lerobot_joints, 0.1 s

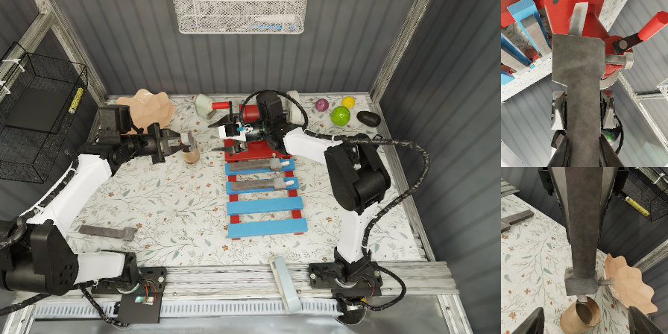R joints 29 108 72 14 -60 -54, 345 59 218, -3 98 -18, 83 12 54, 61. L joints -7 72 55 -21 49 -111, 316 137 241, 40 -81 -42, 83 13 54, 24. Camera -177 -38 863, 54 -1 -84, -2 -100 -1
{"right_j1.pos": 29.3, "right_j2.pos": 107.9, "right_j3.pos": 71.6, "right_j4.pos": 14.3, "right_j5.pos": -60.1, "right_j6.pos": -53.6, "right_grip.pos": 63, "left_j1.pos": -6.7, "left_j2.pos": 72.4, "left_j3.pos": 54.6, "left_j4.pos": -21.3, "left_j5.pos": 49.4, "left_j6.pos": -111.4, "left_grip.pos": 25}

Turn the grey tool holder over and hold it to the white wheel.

{"right_j1.pos": 31.2, "right_j2.pos": 109.4, "right_j3.pos": 72.6, "right_j4.pos": 16.5, "right_j5.pos": -58.7, "right_j6.pos": -52.2, "right_grip.pos": 63, "left_j1.pos": -6.7, "left_j2.pos": 72.4, "left_j3.pos": 54.6, "left_j4.pos": -21.3, "left_j5.pos": 49.4, "left_j6.pos": -111.4, "left_grip.pos": 0}
